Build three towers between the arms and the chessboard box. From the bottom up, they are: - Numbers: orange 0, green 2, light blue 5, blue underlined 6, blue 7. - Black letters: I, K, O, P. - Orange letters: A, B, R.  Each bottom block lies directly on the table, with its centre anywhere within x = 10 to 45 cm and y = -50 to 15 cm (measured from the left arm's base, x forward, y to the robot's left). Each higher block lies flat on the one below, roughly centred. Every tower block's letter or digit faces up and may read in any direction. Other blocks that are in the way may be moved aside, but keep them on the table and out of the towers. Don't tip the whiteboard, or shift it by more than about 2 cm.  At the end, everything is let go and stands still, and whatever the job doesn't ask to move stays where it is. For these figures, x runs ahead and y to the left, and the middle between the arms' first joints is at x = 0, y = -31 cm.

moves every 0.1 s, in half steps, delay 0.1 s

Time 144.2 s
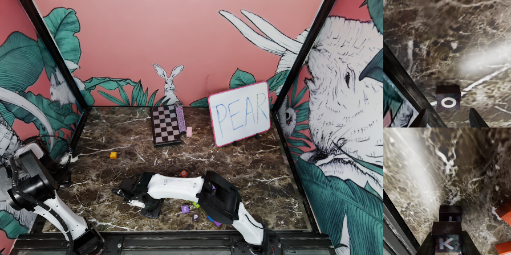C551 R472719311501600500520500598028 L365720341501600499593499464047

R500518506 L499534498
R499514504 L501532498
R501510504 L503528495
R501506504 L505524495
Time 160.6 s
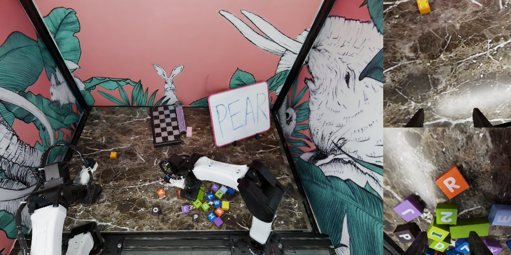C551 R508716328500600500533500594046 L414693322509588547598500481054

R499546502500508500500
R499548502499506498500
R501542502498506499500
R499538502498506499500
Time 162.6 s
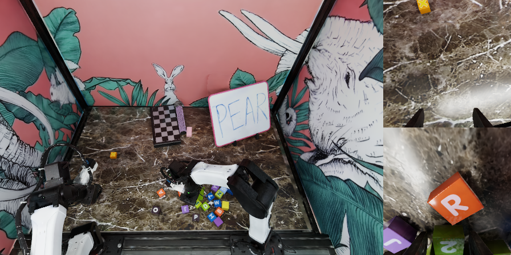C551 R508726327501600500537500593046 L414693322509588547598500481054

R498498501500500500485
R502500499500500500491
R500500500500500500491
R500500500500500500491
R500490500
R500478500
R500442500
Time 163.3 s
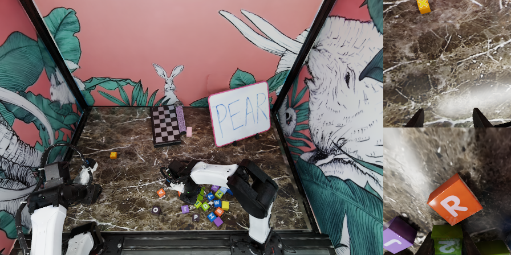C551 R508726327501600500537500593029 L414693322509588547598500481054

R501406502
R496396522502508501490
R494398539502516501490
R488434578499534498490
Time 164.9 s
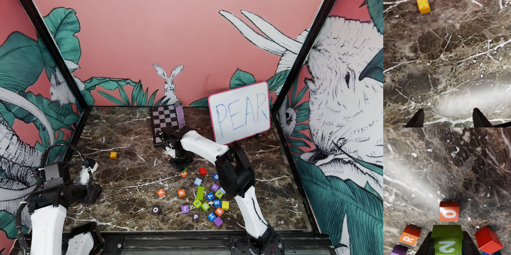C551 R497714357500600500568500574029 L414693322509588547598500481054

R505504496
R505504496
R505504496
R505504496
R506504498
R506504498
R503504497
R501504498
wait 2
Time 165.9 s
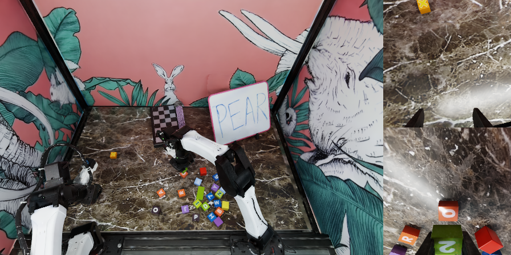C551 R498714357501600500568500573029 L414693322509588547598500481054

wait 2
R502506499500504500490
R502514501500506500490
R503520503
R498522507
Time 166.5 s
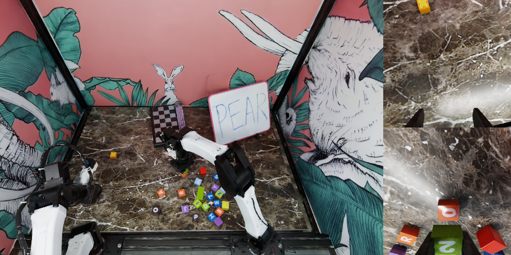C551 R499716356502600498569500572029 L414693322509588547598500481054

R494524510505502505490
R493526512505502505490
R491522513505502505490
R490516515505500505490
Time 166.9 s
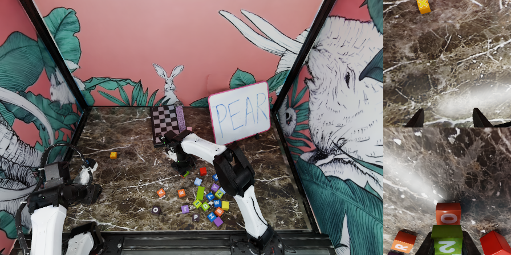C551 R500720355503600497570500572029 L414693322509588547598500481054

R489512513505500505490
R491512513504500505490
R492508510504500505490
R492504510
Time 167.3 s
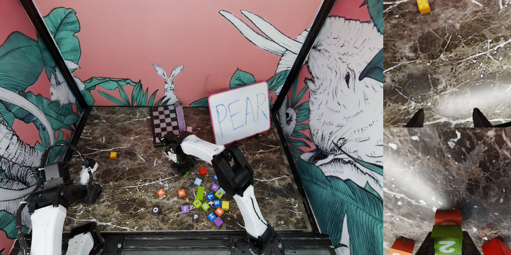C551 R499722356502600498570500572029 L414693322509588547598500481054

R494502510
R494502510
R494502510
R494500510
R494500510
R496500507
R498500507
R497500505
R497500505
R497500503
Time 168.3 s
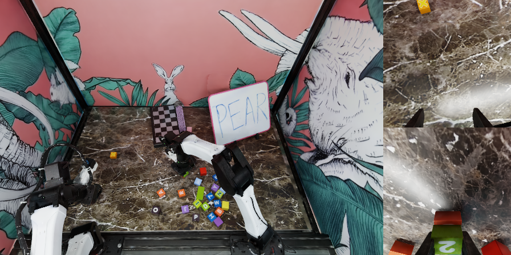C551 R499723356502600498570500571029 L414693322509588547598500481054

R499500502
hold
hold
hold
R498500501500500500526
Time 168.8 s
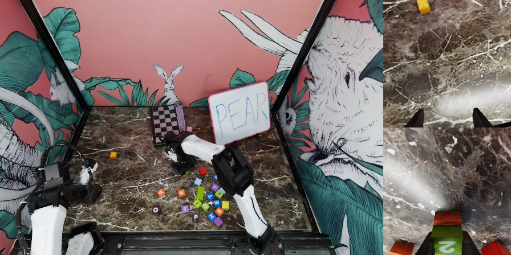C551 R499723356501600499570500571029 L414693322509588547598500481054

R498500501500500500526
R499498498500500500517
R502498493
R504498493
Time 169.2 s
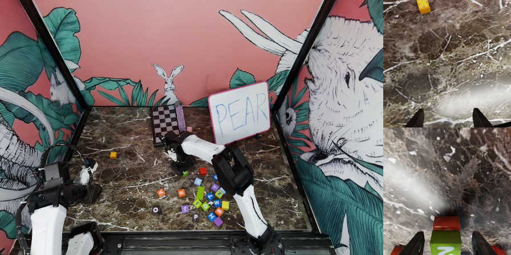C551 R498723358499600501570500571053 L414693322509588547598500481054

R504496493
R502486493
R503476495
R506442492499504498500
R506408490502508499500
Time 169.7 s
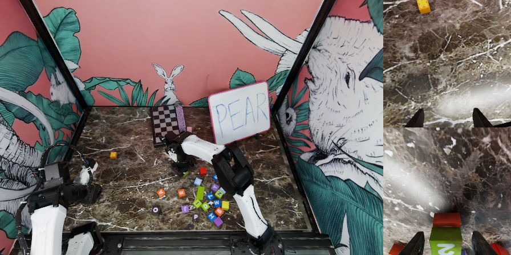C551 R499723357501600499570500571053 L414693322509588547598500481054

R525402468502534501500
R545402444505558503500
R577426410505588503491
R594454389502610501491
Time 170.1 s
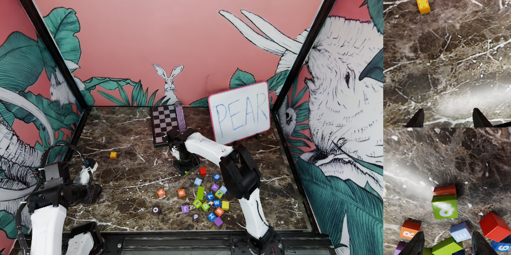C551 R504713351502600498581500559051 L414693322509588547598500481054

R598476382502626501490
R588482389507634504495
R581482395512638505500
R581482395512640505500
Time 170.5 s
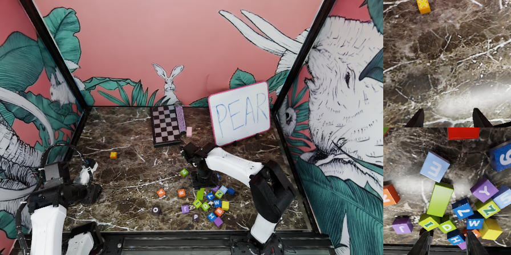C551 R523710330505600495600495506040 L414693322509588547598500481054

R570490408510628506500
R563498420507616504500
R542518447505586503500
R526534466502558501500
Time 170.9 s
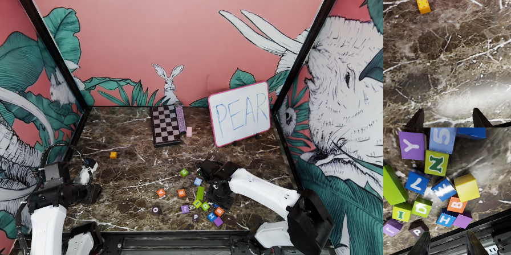C551 R535709316502600498589498454040 L414693322509588547598500481054

R508532485502534501500
R496522499505520503500
R487506506506510507500
R489502505505506505500
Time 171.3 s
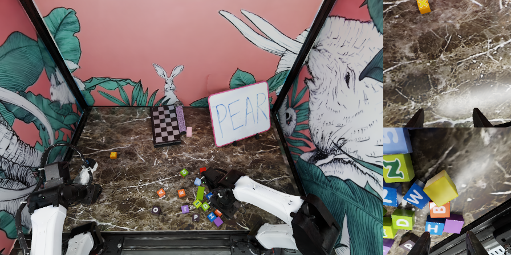C551 R539714311503600497575496434040 L414693322509588547598500481054

R494500502
R496500501
hold
hold
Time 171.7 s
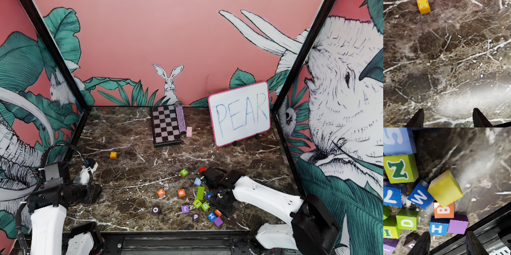C551 R538715312502600498574497433040 L414693322509588547598500481054

hold
hold
hold
hold
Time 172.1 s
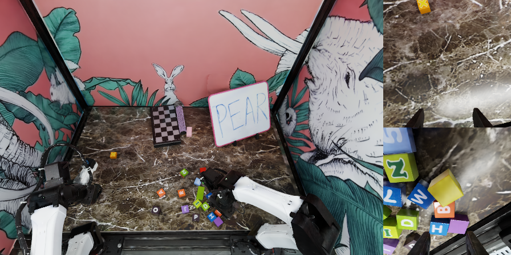C551 R538715312502600498574498433040 L414693322509588547598500481054

R498510501502504501500
R496522501502508501500
R497532503502506499500
R495534505
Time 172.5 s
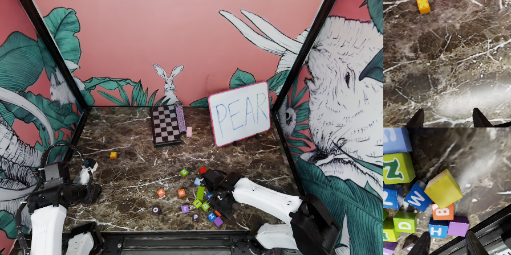C551 R538717311501600499573498431040 L414693322509588547598500481054

R494532508
R496530507
R496524507
R496522507
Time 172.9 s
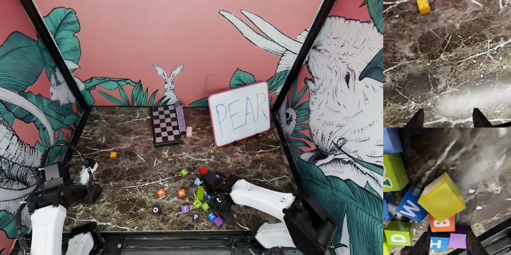C551 R538721311502600498572498431040 L414693322509588547598500481054

R498520507
R497520505
R499518504
R499516504
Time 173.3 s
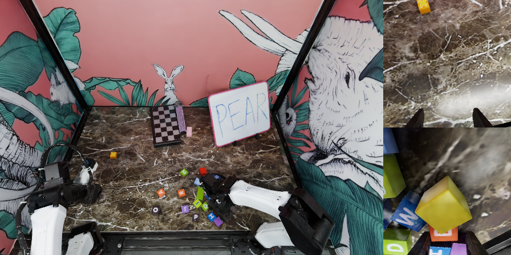C551 R538725311501600499572499430040 L414693322509588547598500481054

R499510504
R501508504
R501504502
R502504501
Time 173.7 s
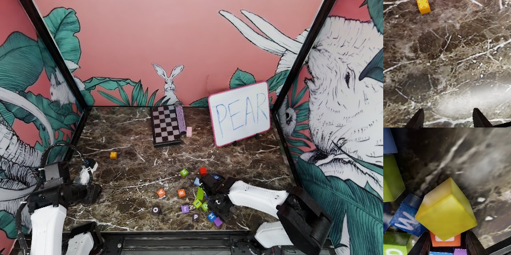C551 R537726312500600500572499430040 L414693322509588547598500481054

R504504501
R504504501
R504504501
R502502501
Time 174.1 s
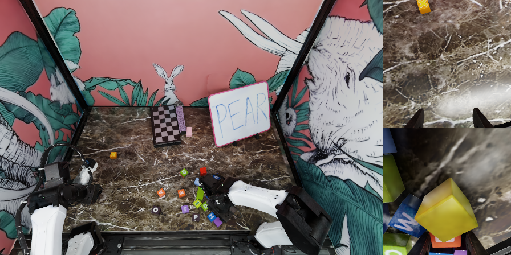C551 R537726312501600499572499430040 L414693322509588547598500481054

hold
hold
hold
hold
R501500502500500500478
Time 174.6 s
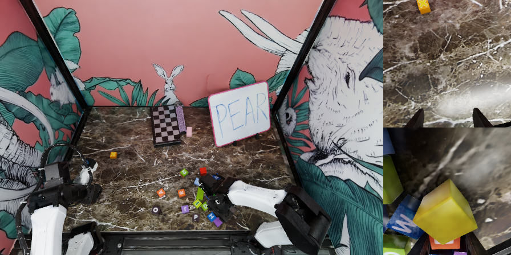C551 R537726312501600499572498430040 L414693322509588547598500481054

R501500502500500500478
R500500500500500500489
R500500500500500500491
R500500500500500500491
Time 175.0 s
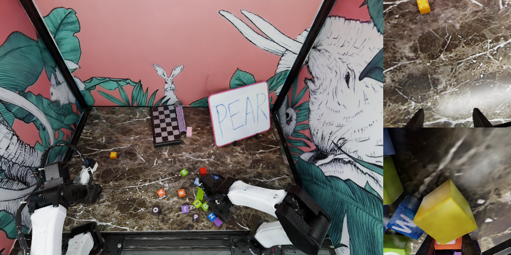C551 R537726312502600499572498430028 L414693322509588547598500481054

R500500500500500500491
R500490500
R500480500
R500442500
R499404502
R474392511501484502490
R461404509498470501490
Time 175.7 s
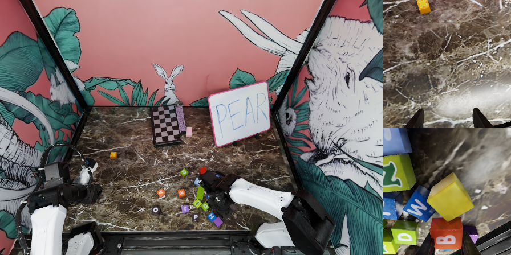C551 R537721312501600500572499430028 L414693322509588547598500481054

R421446513494436493490
R385474521494408491490
R347492538496382495490
R327492549500368500490
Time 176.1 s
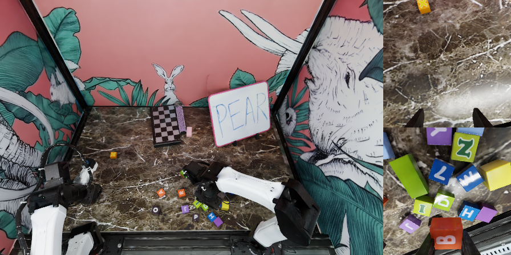C551 R521710318502600499590498456028 L414693322509588547598500481054

R318488554501360502490
R318488554501356502490
R346492544500368500490
R374496532499380496490
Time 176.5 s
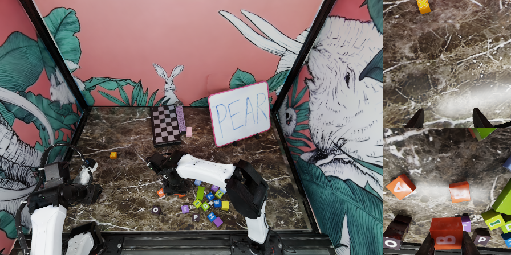C551 R493710327500600501599500511028 L414693322509588547598500481054

R429510513496412495490
R463522502496440493490
R495524491496464493490
R498518492496480495490
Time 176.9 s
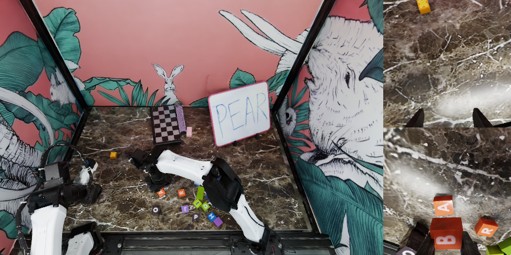C551 R476713333500600501582499557028 L414693322509588547598500481054

R494506493498488501490
R492502494498492501490
R492502494498494501490
R492502492
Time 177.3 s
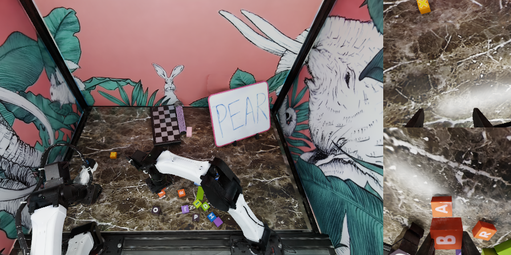C551 R476714333502600501579498561028 L414693322509588547598500481054

R492502492
R492500492
R494500493
R495498495
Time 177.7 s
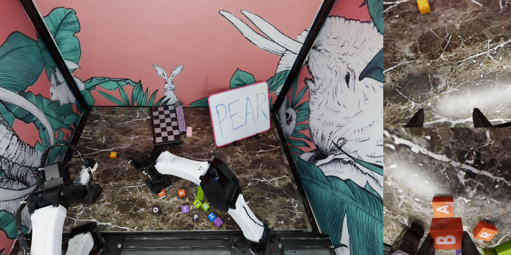C551 R476715332502600501578498562028 L414693322509588547598500481054

R496496499
R498498499
hold
hold
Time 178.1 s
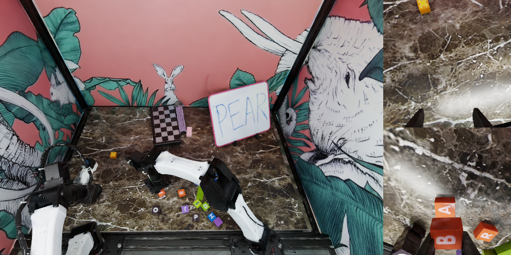C551 R475714332501600501578498563028 L414693322509588547598500481054

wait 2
R502508493
R503516489
R503522489
R502526491
R495526497
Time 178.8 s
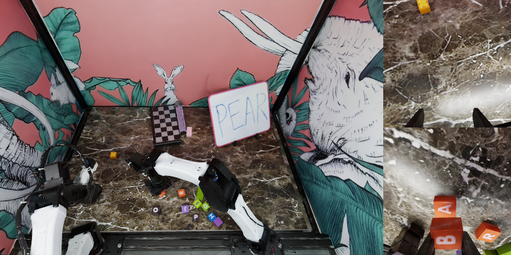C551 R476717331503600500577498563028 L414693322509588547598500481054

R494528502
R494528502
R496528501
R496524501
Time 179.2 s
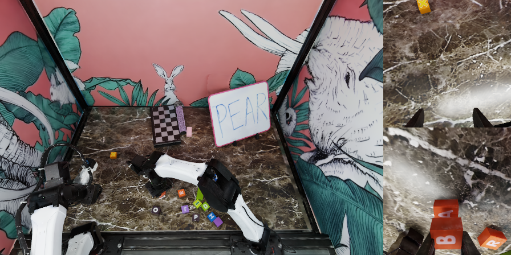C551 R476720331502600500577498563028 L414693322509588547598500481054

R496522501
R496516501
R498514501
R500510500
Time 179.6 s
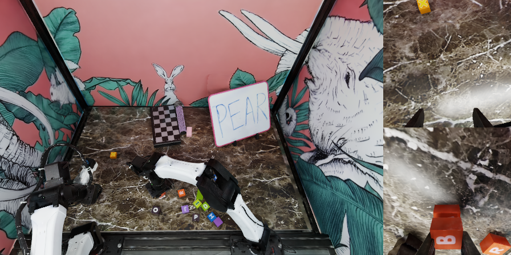C551 R476721331502600501577498563028 L414693322509588547598500481054

R500510500
R501510498
R502510499
R502508499
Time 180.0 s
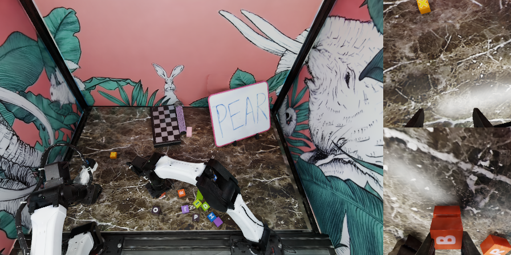C551 R476722331502600501577498563028 L414693322509588547598500481054

hold
hold
hold
hold
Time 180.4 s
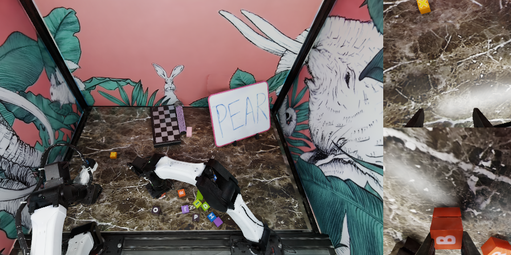C551 R476723331501600501577498563028 L414693322509588547598500481054

hold
R500500500500500500526
R500500500500500500526
R500500500500498500517
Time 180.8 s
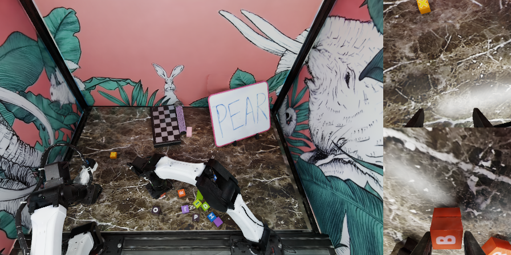C551 R476723331501600501578499563044 L414693322509588547598500481054

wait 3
R500490500
R500480500
R508444500500504500500
R515410502500508500500
R548400508501524502493
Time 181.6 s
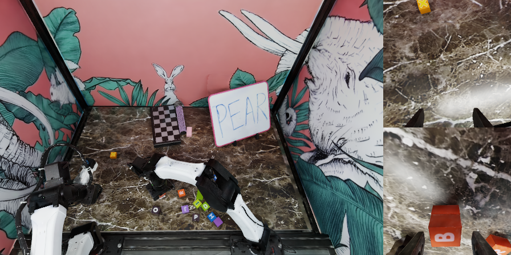C551 R477722330503600500578498563053 L414693322509588547598500481054

R578398512502540506493
R608424514501554504495
R617454518503562503500
R585494516503550503500
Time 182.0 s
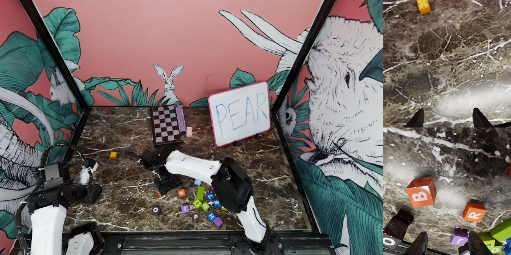C551 R485712330502600499585499552046 L414693322509588547598500481054

R549520512504534505500
R510518514506520509500
R494506514507510511500
R486490516509506510500
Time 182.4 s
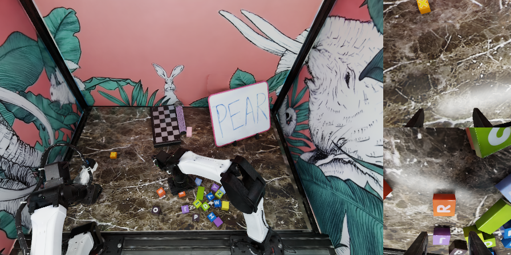C551 R499716331506600496594496533045 L414693322509588547598500481054

R487484514506504509500
R494484510506504507500
R496484509505504505500
R498484509504504505500
